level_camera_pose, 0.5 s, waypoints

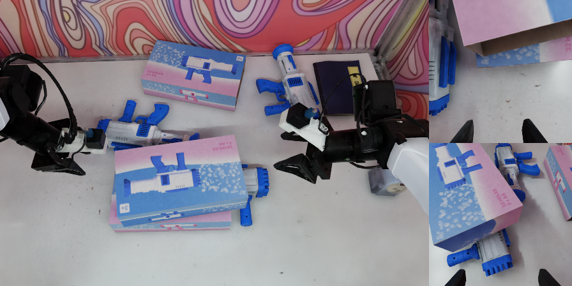R 147 611 325, -77 60 23, 29 2 96, 65. L -273 676 331, 40 92 0, -5 1 -100, 46. Camera 795, 1 87 49, 100 -2 0
R537653331423560523529502596065 L432669333540592500495501400046

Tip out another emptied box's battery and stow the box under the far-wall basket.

L440669299551586507516499401040
